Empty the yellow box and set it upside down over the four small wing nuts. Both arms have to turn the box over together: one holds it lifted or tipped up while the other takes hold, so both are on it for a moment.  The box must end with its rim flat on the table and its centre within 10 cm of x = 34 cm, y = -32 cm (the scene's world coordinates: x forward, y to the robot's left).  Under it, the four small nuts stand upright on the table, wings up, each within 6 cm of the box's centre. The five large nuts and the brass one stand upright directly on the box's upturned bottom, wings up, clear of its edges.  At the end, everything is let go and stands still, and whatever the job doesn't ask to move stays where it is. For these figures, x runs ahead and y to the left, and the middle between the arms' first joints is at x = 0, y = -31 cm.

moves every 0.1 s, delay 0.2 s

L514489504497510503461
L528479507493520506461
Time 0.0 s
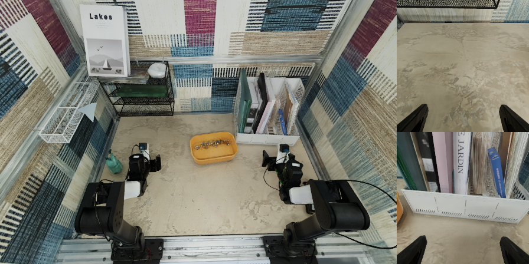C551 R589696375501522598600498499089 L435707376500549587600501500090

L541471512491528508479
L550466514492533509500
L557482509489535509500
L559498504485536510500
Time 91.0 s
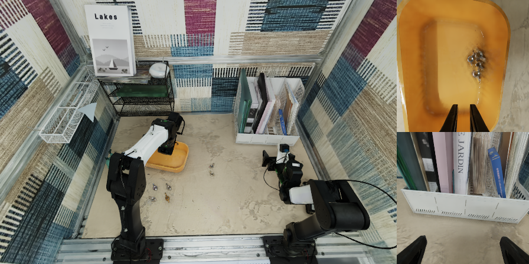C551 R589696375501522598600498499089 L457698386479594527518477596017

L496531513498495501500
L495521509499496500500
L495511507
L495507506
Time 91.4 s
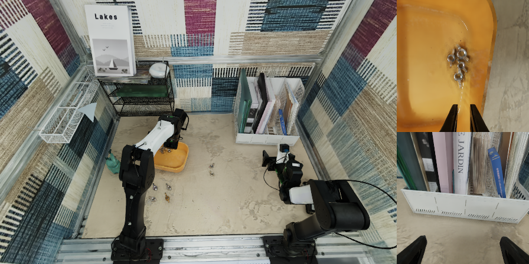C551 R589696375501522598600498499089 L458705392477594525513477597017

L495507505
L495507505
L495507504
L497507503
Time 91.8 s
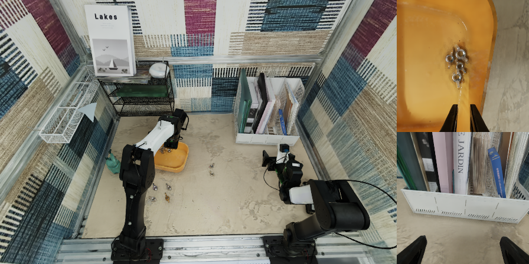C551 R589696375501522598600498499089 L458705393478594526512476596017

L500504502
hold
L501499501
L501498501
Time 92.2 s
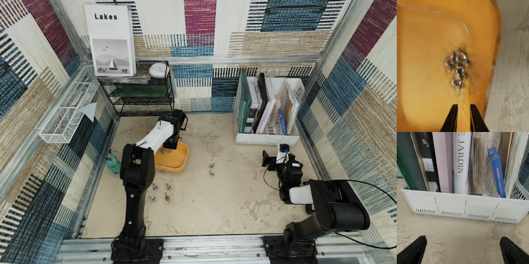C551 R589696375501522598600498499089 L457707393477594525511477597017

L501498501
L501498501
L501498500
hold
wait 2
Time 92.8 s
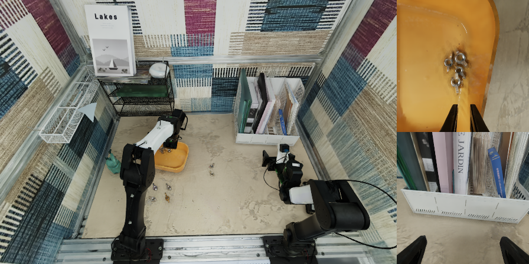C551 R589696375501522598600498499089 L457706394477594525510477597017

L501507500500498500500
L501514501500496500500
L501522501500496500500
L500527500499497501500
L499526497
L498523497
L498519497
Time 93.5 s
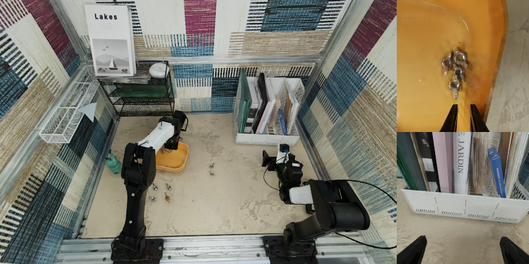C551 R589696375501522598600498499089 L457711395477594525507476597017

L499518498
L499519497
L498520496
L498517496
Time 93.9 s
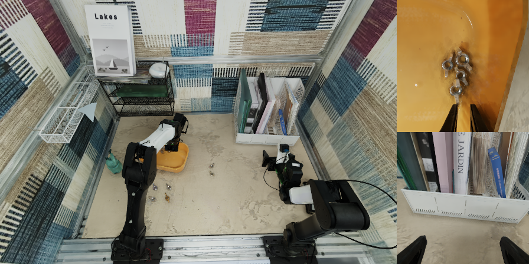C551 R589696375501522598600498499089 L457715395477594525507475597017

L498513496
L499509497
L499508496
L499508496
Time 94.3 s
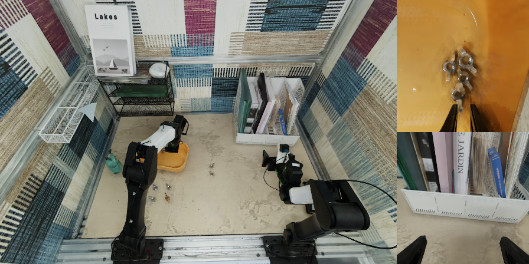C551 R589696375501522598600498499089 L457717395476594525507476597017

L498508496
L499507496
L499505497
L499503498
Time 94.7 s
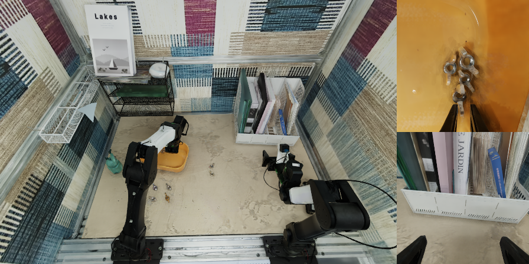C551 R589696375501522598600498499089 L457718394476594525507476597017

hold
hold
L500500499500500500495
L500500499500500500495
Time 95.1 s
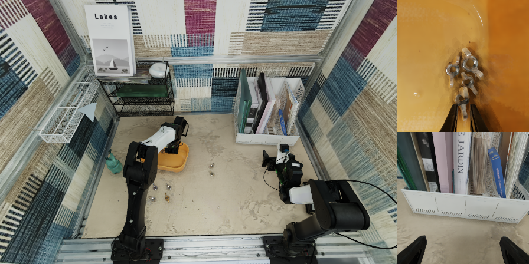C551 R589696375501522598600498499089 L456719394476594524507477597017

L500500499500500500493
L501498500500500500495
L501498500500500500495
L501498500500500500495
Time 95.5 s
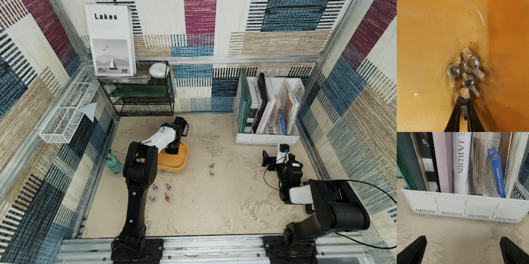C551 R589696375501522598600498499089 L456720394475594525506476597008

L501498500500500499495
hold
hold
hold
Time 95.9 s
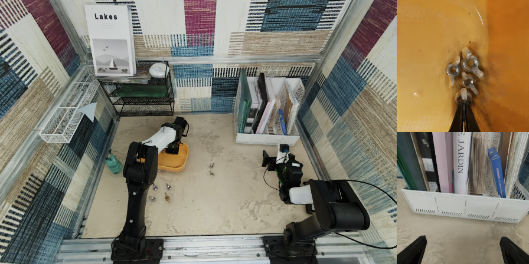C551 R589696375501522598600498499089 L456719394475594525507476597004

L501499501500500499506
hold
hold
hold
L502499501
L502499501
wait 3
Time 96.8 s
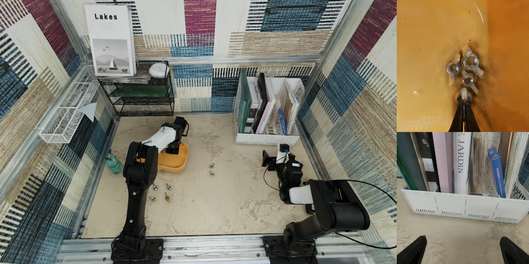C551 R589696375501522598600498499089 L457719394476594524507476597005

hold
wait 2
L499483498
L498465497
L496445493497504501500
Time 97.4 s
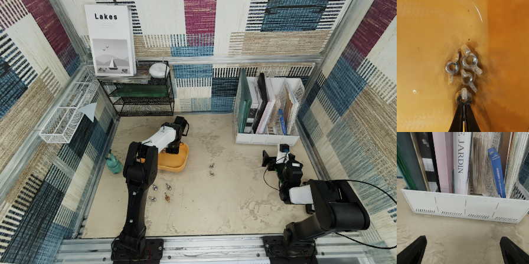C551 R589696375501522598600498499089 L457719394476594524507477597005

L494430489495508502500
L483440467493511502500
L473457445491513502500
L463476427489513503500
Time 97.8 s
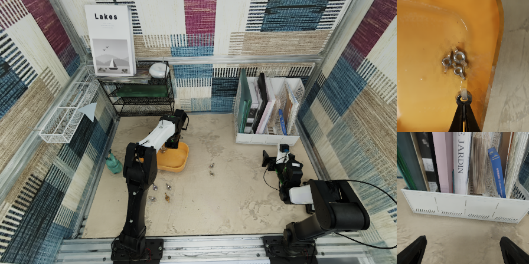C551 R589696375501522598600498499089 L457704394477594524511478597005

L461486427490513502500
L464492433492514502500
L467494437494514501500
L468494440495515500500
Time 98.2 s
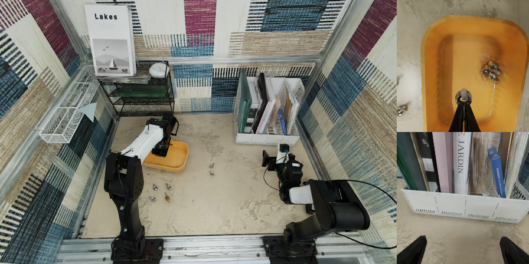C551 R589696375501522598600498499089 L445699370475596513521492598005

L468494441496515500500
L469501443496515500500
L471510445495515501500
L481528462497512501500
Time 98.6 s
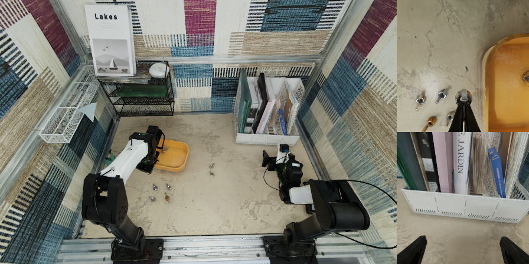C551 R589696375501522598600498499089 L435698352476597509530498596005

L489543479499509500500
L497548495502507499500
L499546505504504499500
L500536510505503499500
